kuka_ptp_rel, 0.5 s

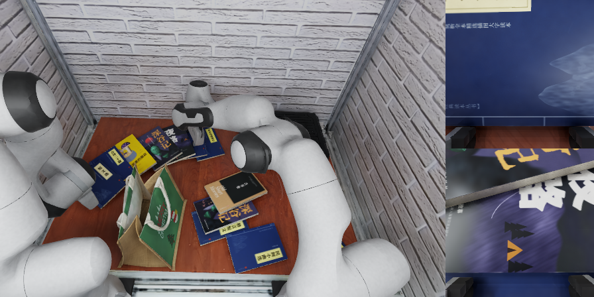R joints 21 65 13 -64 -2 128 -41, 654 89 29, -8 16 -98, 92 40 -2, 78. L joints 15 23 3 -153 -41 177 142, 345 475 16, 3 0 -100, -63 -78 -2, 78. Camera -115 -40 891, 63 -1 -78, 1 -100 3

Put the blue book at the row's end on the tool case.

L: PTP_REL {A1 -3.72, A2 1.30, A3 2.55, A4 3.20, A5 2.81, A6 -2.32, A7 -1.37}
